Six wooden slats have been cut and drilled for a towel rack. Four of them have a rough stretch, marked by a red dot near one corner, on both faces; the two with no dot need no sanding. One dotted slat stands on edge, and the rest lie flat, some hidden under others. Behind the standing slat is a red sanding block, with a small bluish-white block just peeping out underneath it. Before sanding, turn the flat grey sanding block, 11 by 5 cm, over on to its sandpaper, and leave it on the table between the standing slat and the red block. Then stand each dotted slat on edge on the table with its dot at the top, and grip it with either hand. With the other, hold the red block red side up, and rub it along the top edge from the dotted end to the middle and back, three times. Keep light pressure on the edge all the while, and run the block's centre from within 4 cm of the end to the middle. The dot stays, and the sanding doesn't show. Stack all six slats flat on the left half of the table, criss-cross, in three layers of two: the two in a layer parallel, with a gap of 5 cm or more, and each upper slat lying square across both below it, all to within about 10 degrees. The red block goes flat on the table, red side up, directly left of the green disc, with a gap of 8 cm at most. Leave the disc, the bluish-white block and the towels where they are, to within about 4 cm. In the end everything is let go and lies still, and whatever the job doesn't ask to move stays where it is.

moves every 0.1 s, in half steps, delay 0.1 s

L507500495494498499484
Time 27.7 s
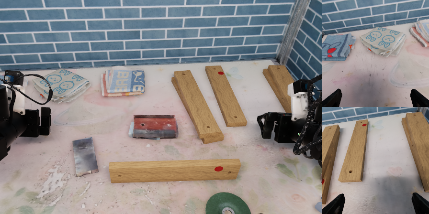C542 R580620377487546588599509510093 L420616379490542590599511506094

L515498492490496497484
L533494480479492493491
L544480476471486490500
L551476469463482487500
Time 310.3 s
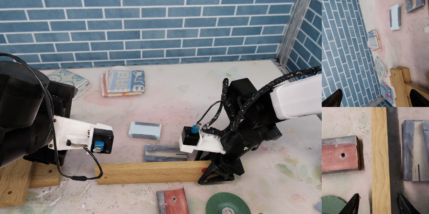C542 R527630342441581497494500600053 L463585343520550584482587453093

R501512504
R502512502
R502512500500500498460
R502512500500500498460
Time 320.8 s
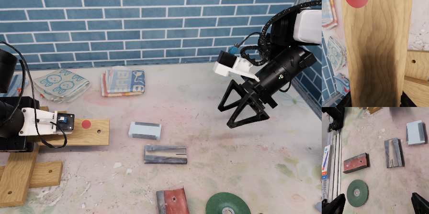C542 R540599358428565476502537593092 L433609352507585552504552415058

L453522449452508485490
L455520445450508483490
L459518446452508483490
L459516446452508481490
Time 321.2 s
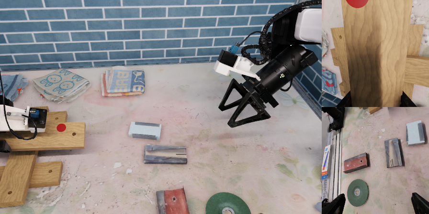C542 R540599357428565476502537593092 L419611349506593536511535407058

L462514442450508479490
L464514440451506477490
L478520442457508478490
L498526445463508477490
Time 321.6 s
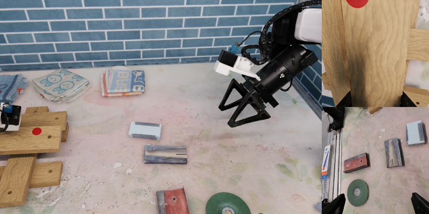C542 R540599357428565476502537593092 L408613347506597523514522403058

L509528447467508477490
L515524452469506477490
L516516458473506480490
L521508463476506481490
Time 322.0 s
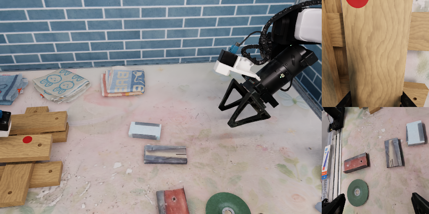C542 R540599357428565476502537593092 L403618344508599514514513402058

L525508463478506481490
L530512460480504481490
L530518460480504481490
L530522460480504481490
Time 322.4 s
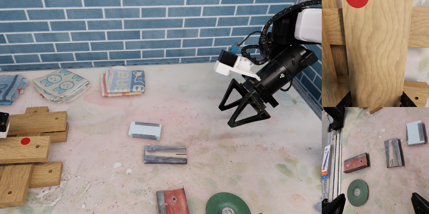C542 R540599357428565476502537593092 L402619344508599513514512402058

L530526458478504481490
L532524456478504481490
L535520454478504481490
L537516455478504481490
